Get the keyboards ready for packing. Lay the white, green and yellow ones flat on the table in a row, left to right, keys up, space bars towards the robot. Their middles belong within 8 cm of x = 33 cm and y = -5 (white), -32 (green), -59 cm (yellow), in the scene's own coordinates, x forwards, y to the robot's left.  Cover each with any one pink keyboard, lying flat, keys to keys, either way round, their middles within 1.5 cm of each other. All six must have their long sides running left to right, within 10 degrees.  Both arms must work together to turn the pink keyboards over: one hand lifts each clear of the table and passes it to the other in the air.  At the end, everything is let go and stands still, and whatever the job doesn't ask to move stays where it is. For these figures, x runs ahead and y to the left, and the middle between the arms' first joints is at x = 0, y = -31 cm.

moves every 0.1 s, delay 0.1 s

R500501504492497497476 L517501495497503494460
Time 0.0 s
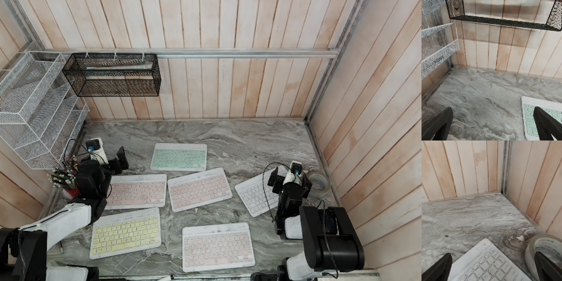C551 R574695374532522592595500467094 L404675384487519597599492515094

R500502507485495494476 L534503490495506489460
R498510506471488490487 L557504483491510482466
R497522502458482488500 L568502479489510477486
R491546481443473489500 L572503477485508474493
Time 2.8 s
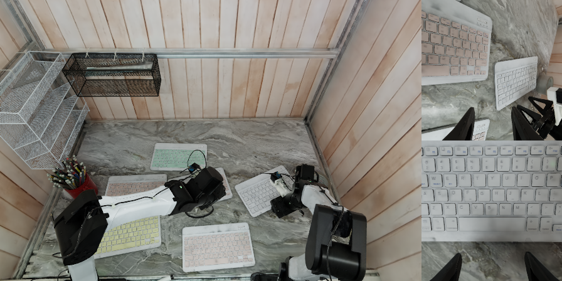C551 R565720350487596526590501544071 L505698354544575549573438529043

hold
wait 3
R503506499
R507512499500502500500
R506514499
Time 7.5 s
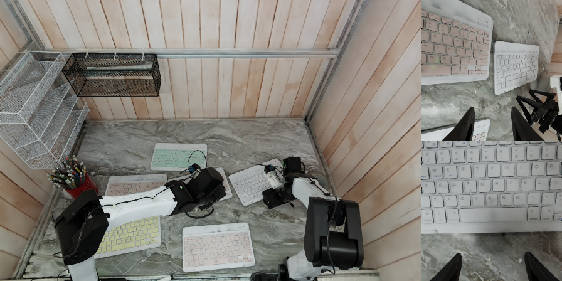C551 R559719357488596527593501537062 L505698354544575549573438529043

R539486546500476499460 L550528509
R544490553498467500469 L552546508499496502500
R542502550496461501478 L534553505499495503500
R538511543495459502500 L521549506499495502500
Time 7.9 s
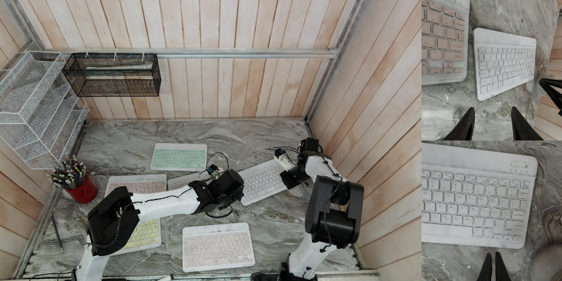C551 R575712376488595528586496551002 L522707357545575549573438528043

R523524526494464503500 L507526506500495500500
R512532514494471504500 L503506508502496498500
R498528500494480505500 L502496507502496498500
R492520494494487506500 L501496506502497498500
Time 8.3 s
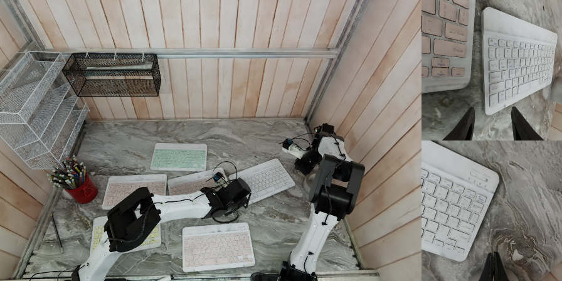C551 R588715390483596523567494574000 L525717357542576549574440530043

R489512493496492505500 L499498504501497499500
R490509495497495505500 L497501503
R491511496497497505500 L497502502
R492511496497498505500 L497502501
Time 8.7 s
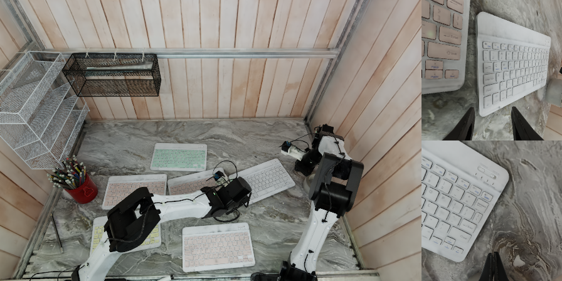C551 R588717389481596520562496579000 L526716358543575551572438530043

R493510496497498504500 L498502500
R495508497498499502500 L498502500
R497503499 L498502500
L498502500
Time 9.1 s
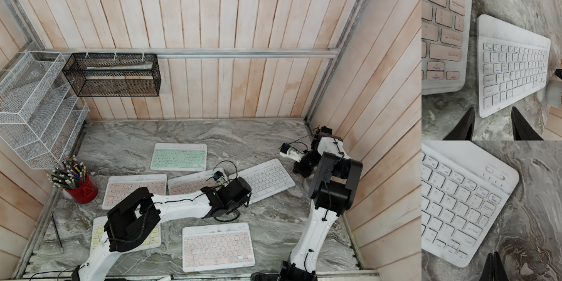C551 R586719388477596517560500580000 L526715358542575551572438531043

L499502500
L499502499
L499502499
L499502499
L499502499
L499502499
L499502499
L499502500
L499502500
L499502499
L499502499
L499502499
L499502499
L499502499
L499502499
R500507499 L497507500
R498513498 L495512499500502501500
R498515498 L496514500
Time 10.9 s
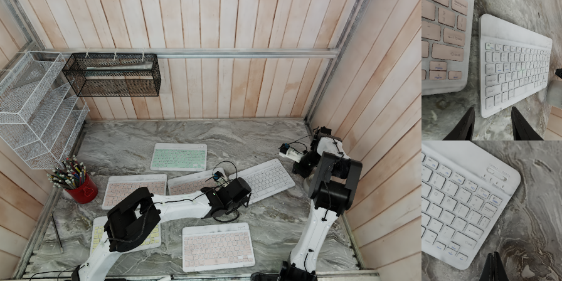C551 R585720388477596517560500580000 L525717358541575551573439532043

R500513500 L501512500
R502510503 L502508500501502497500
R502510502 L500508498501501497500
R501509500 L497513495
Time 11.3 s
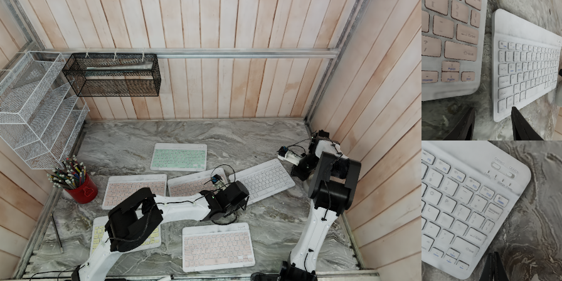C551 R585724387477596517560500580000 L524720357542575551573439531043

R501508498 L493518493
R500506498 L496523494498502502500
R499507497 L500528495497502504500
R497508494 L505530496496502505500
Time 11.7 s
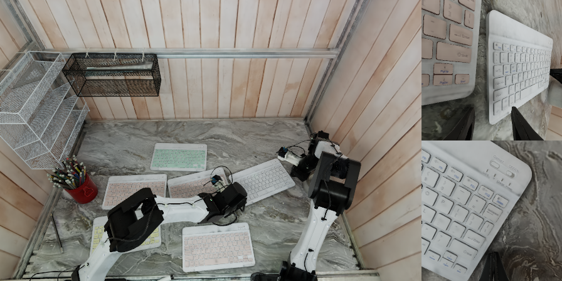C551 R585725387477596518560500580000 L525720358545571554569434529042

R496509493 L509531498496502505500
R494509492 L509531498495501506500
R494509493 L507530496494502508500
R491509491 L505530493496502503500
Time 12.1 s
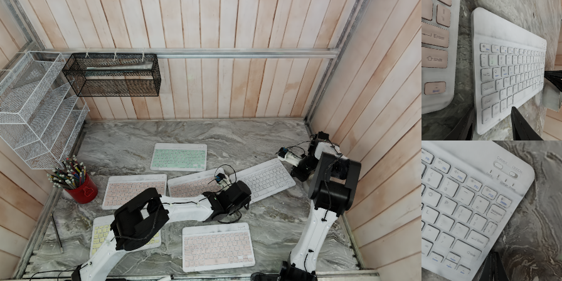C551 R585725387478595520561497579000 L530720361547569556568432528042

R487509488496499502500 L506530491498502496500
R480509483495499502500 L511528491501502490500
R472509478494499503500 L516526492501503486500
R472509477492498504500 L515522492500504487500
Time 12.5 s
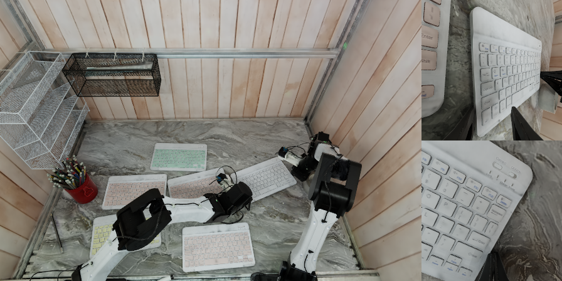C551 R585724389481595525562492578000 L532720362549563560563427526042

R474510477491497505500 L513517493499505489500
R478509479490497506500 L510512493499505492500
R481509479491498506500 L509507494499505493500
R485508482491498506500 L508508494498505495500
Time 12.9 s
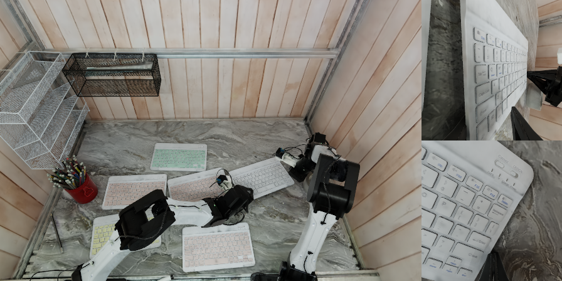C551 R583724388482595526561490578000 L534719363556554563554419522042

R488507485491498506500 L507508494497505496500
R491506487491498506500 L506493494499505493486
R493505488491498506500 L506480494500505490486
R495505490492498505500 L507468495502504488492
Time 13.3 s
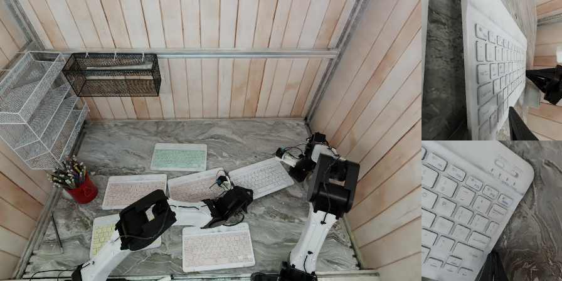C551 R583724388482595524562492578000 L535720363558553562553418522036

R495505491493498505500 L509463496502504488500
R498504493494498504500 L510456498504504486472
R501504495495498504500 L511450501505503483472
R502504496496499504500 L511447502507503483481
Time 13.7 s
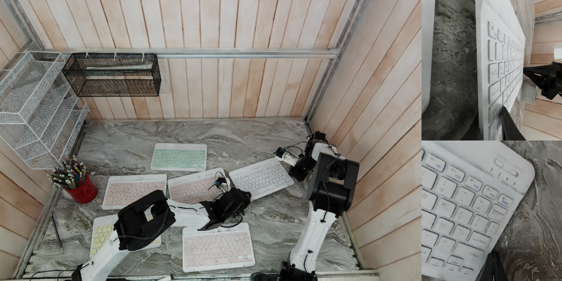C551 R583724388480596521561495579000 L534720361561551561549415521020

R500504494495498504500 L504471498505504491490
R501503495496498503500 L498495497502503498500
R501503495497498503500 L500493498501503498500
R501500496497499502500 L500491499501503499500
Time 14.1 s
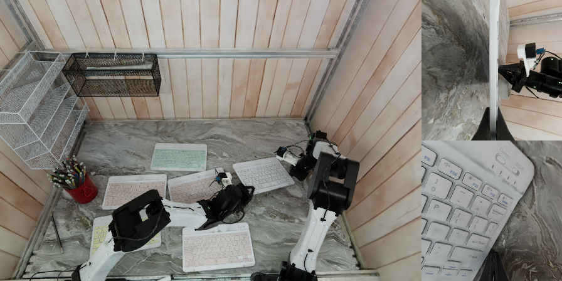C551 R584725388479596520561497579000 L537707362568536564534407516005

R502498497497499502500 L500490499501503499496
R503495498498499502500 L499488499501503499496
R504492500 L499487500501503499496
R505492501 L499487500
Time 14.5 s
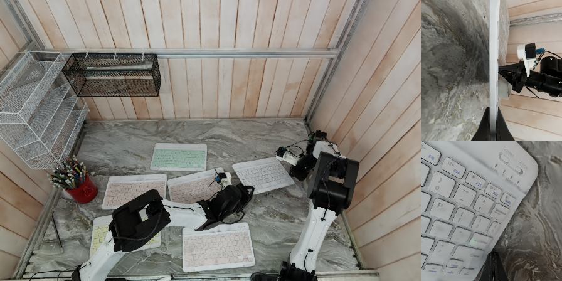C551 R583724387478596517560500580000 L537707362569535564534407515005

R505493502 L499487500
R505495501 L499487500
R504496501 L499487500
R504496501 L499487500
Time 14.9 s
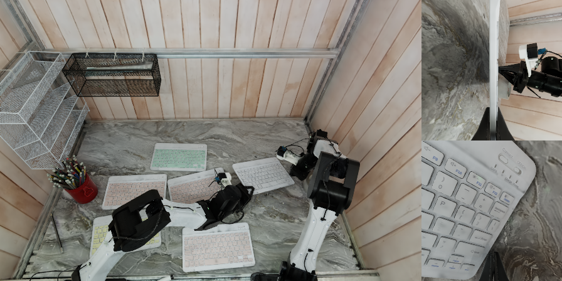C551 R584723387478596517560500580000 L537707362569535563534407515005

R503497502 L500487500
L501488499
L502489499
L503490500
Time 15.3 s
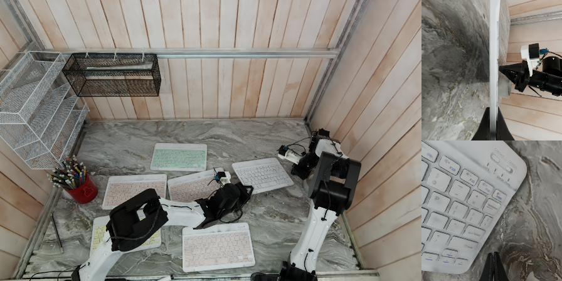C551 R585722388477596517560500580000 L536706362569537562535408515005

L503491500
L503491501502500497496
L503492501502500498496
L503492501
L503492501
L503492501
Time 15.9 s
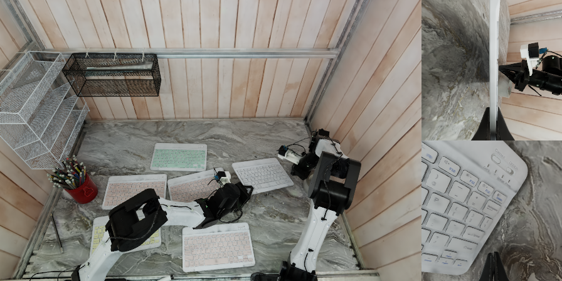C551 R585723388476596517560500580000 L536706362569537562536408515005

L503492501
L503493501
L503493501
L502493501
L502493501
L502493501
L502493501
L502494501
L502494502
L501494502
L501495501
L501496501
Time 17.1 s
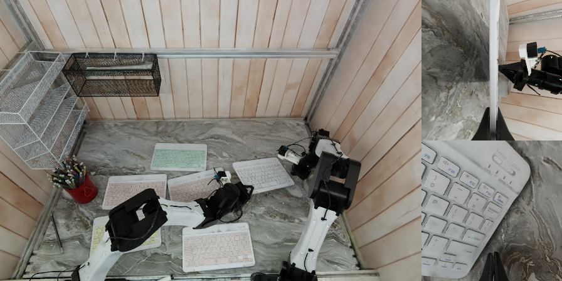C551 R585723388476596517560500580000 L536705362570536562535408514005

L501497501
L501498501
hold
hold
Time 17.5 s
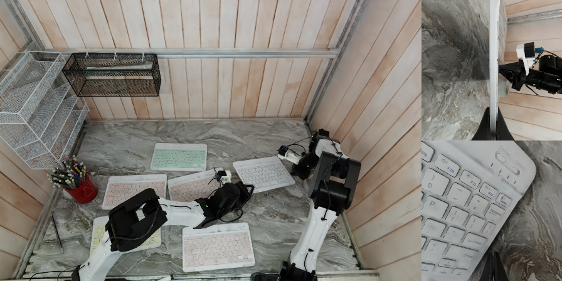C551 R585723388476596517560500580000 L537704362570535562534407514005

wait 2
R501489500
R500478500
R493464496500502501500
R484453491500505501500
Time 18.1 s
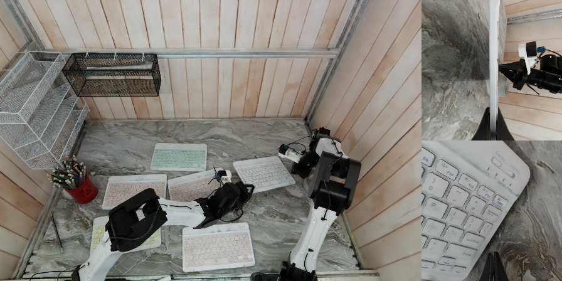C551 R585720389477596518560500580000 L537704362570535562534407514005

R467441481501510503500 L499494500
R451431477503514503500 L499487500
R435438469504519505500 L500483517499503501496
R428452465504523506500 L500483535499507503496
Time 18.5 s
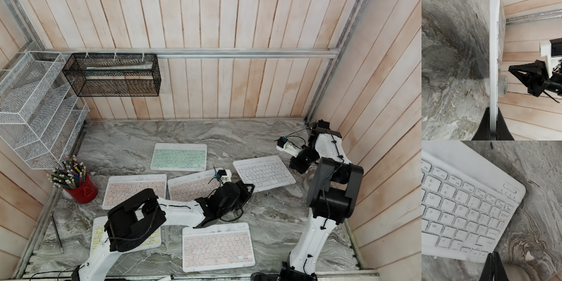C551 R576704385477595522566498575000 L537702362571534562533407513005

R426472463504527507500 L494486558498512506496
R428484468505530506500 L484495574497515509496
R435497473507531504500 L472510575496519511496
R439509473505531504500 L470516569496522509497
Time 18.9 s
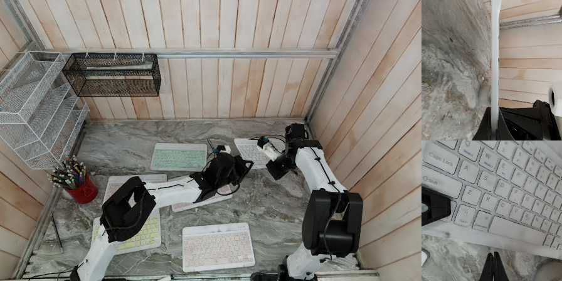C551 R550695372477592531579500562000 L534687384575531558532406509004

R458515485506529503500 L465531552495524509497
R473514496509526502500 L464546539492526510497
R491505506510521501500 L470560521491524509497
R501498510509515500500 L476565510490521507497
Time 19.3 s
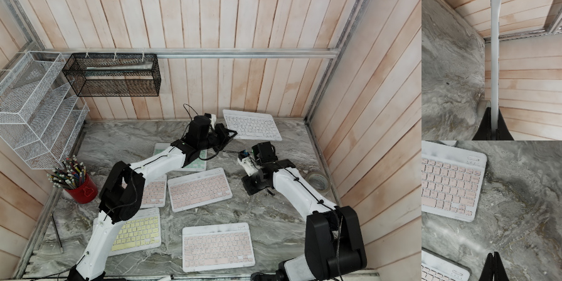C551 R533702362480592533589503546000 L520680409582529549533406501004

R504491512509510500500 L489559496491516506497
R504490510508506500500 L500548489492513505497
R503491506507504500500 L508536485494510504497
R503492504506503499500 L509529487495508503497
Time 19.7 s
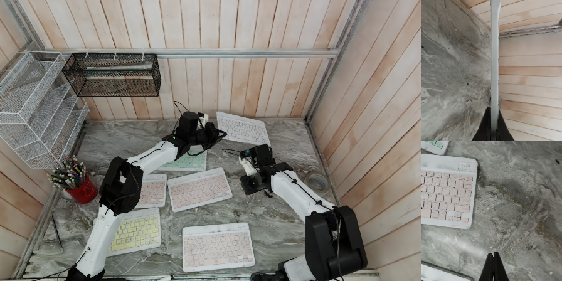C551 R533702364483591537593502538000 L513688413585534540537407502004

R502494503505502499500 L508529490496506502497
R501497502503501499500 L506530491495506503497
L505529492495504503497
L503524494496503502497
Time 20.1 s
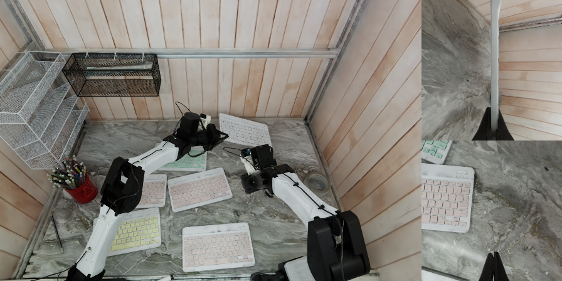C551 R533700365484589542594500535000 L514690411587535536537407500004

L501513496497501501497
L499503499
hold
hold
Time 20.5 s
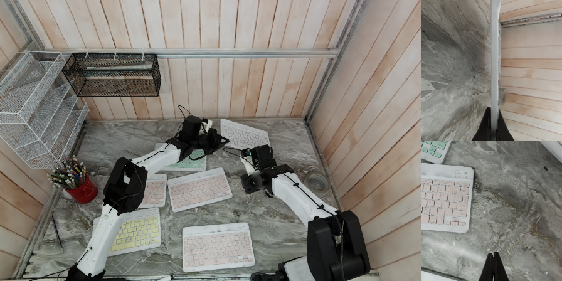C551 R533700365485589542594499535000 L515695410587537533539408503004

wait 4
L499511500
L500521500
L500522501
L500519502
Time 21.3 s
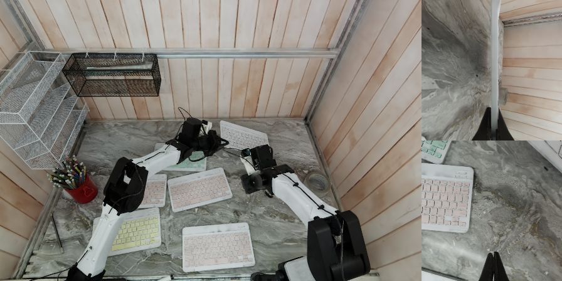C551 R533701365485589542594499535000 L515697410587538533539408503004

L501513502501500500529
L502506502501500500529
L497511502500500508520
L492521502499499516500
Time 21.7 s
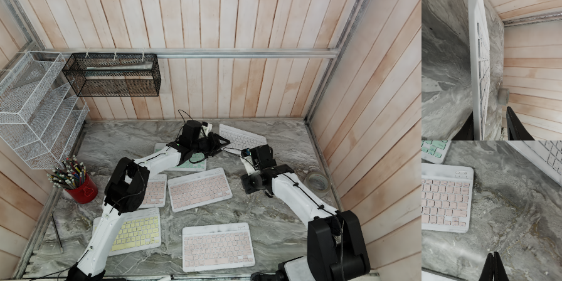C551 R533701365485589542594499535000 L515700410587537533538408502031

L484534502498499523500
L477548501498498527500
L473559499496498523500
L471563497494498517500
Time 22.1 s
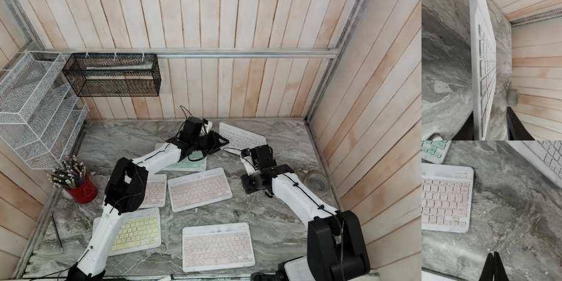C551 R533701365485589542594499535000 L513702410582547534551414498032

L477554497494498512500
L474545498495497509500
L473533501496497507500
L473525501497497505500
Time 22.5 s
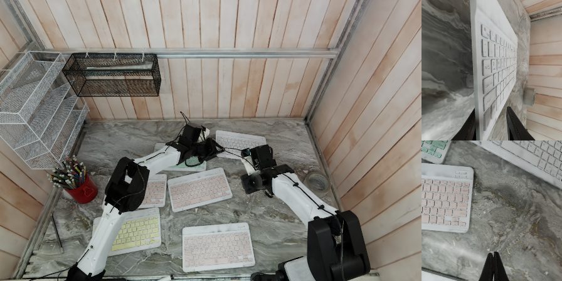C551 R533701365485589542594499535000 L508713408577555531558419500032

L477515503499498504500
L481499503500498506500
L484485502500499508500
L488484500500499507500
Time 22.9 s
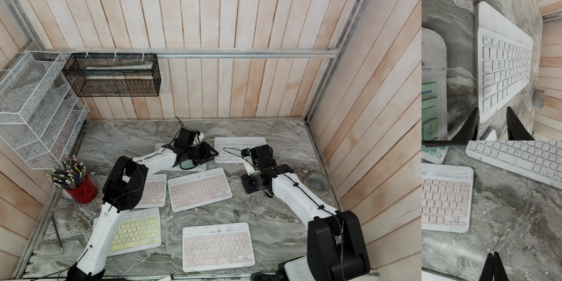C551 R533701365485589542594499535000 L502719409575558531561421502032

L490484501500498506500
L491486502500498505500
L491491502499498504500
L491493502499497504500
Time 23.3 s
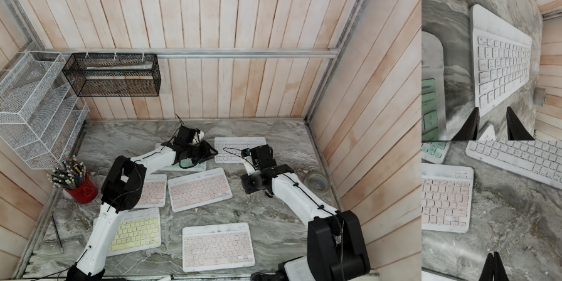C551 R533701365485589542594499535000 L502716408574559531562422500032

L491493502499497504500
L492493502499497503500
L494493502499498502500
L496497501
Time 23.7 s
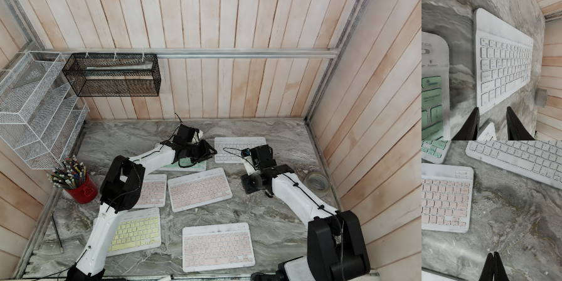C551 R533701365485589542594499535000 L500715409572562532564424502032

hold
L499504498
L501504498
L501503499
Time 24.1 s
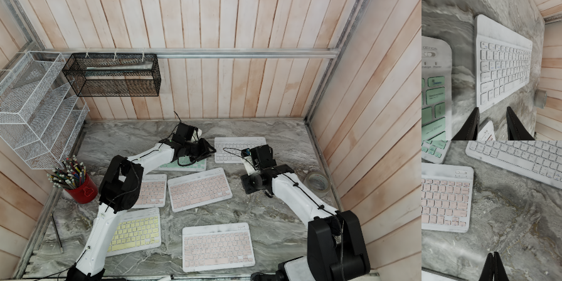C551 R533701365485589542594499535000 L499714409571562532565424503032

L501502499
L501503499
L501503499
L501503499
L501503499
L501502499
L501502499
L501502499
L501502499
L501502499
L500502500
L500502500
R482501493500501504540 L487496489502500503468
R464501486500502508540 L473490478505501506468
R440502477499503514527 L452484462509501510488
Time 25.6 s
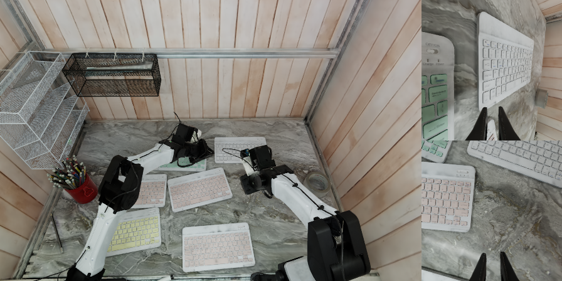C551 R531701363484589542593500536027 L498716406570564531566425503006

R427501475499507519500 L440470461515501512500
R421502475497509522500 L432467462519501513500
R419503477495511524500 L430472464521502515500
R418505479492512525500 L429484460518503517500
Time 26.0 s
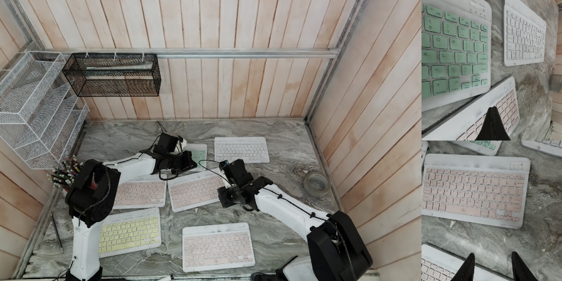C551 R507703351469587538591515539041 L479710389563570535575434497000

R416511479489512525500 L429494457515503518500
R415516477486512524500 L429499455513504519500
R413515478485511524500 L428500454512505519500
R414514481485510524500 L428502452511505520500
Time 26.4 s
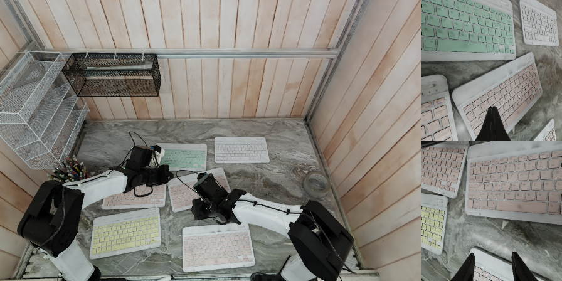C551 R483709340456585530588535531041 L457707373553573543584447487000

R414512485485509524500 L428506448508506521500
R428511491487508521500 L428511445505507521500
R441512494489506518500 L428514443502507521500
R461504501493505513500 L428519440500508521500
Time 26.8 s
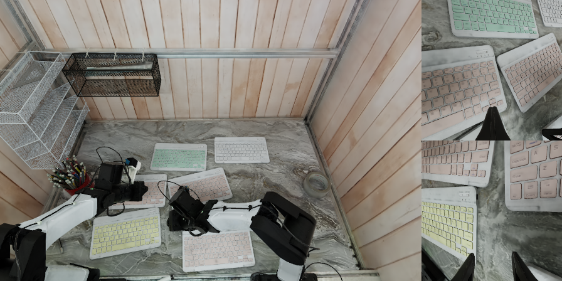C551 R462717332444581519583552519041 L433705359541576551591464480000

R474498505497504510500 L431521436498510521500
R482493507499503507500 L434525433495512520500
R486494506500502506500 L439527432494514518500
R488495505500501504500 L446530433492515515500
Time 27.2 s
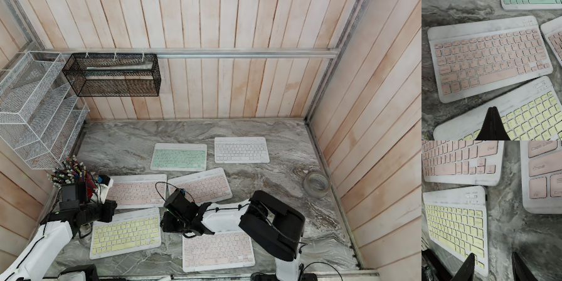C551 R457718331440578518580558513041 L407708343523581555597486480000

R489497505500500504500 L454531434492517512500
R491498504 L471529446493519508500
R495501502 L484526457495519505500
R499501501 L502518474497518501500
